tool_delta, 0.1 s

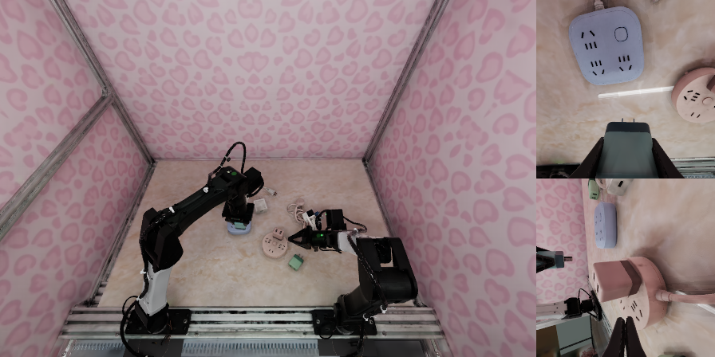R 85 826 379, -88 44 18, 45 89 2, 0. L -109 753 412, -2 100 -3, 99 2 -13, 39. Camera 891, -1 77 64, 100 1 0

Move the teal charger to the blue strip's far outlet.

R499505489501502502500 L526471503499500495461
